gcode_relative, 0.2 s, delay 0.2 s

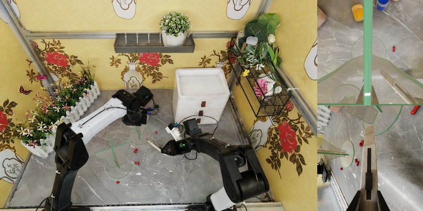R 262 -115 82, 11 75 -66, 39 -64 -66, 25. L 374 16 156, 27 -2 -96, -7 -100 0, 5. Camera -138 -71 894, 64 -2 -76, -2 -100 1

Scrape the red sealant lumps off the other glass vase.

T1 G91 G1 X0.0 Y0.1 Z-0.6 A0.0 B0.0 C0.0 S0.0
T2 G91 G1 X0.0 Y0.0 Z0.0 A0.0 B0.0 C0.0 S0.0
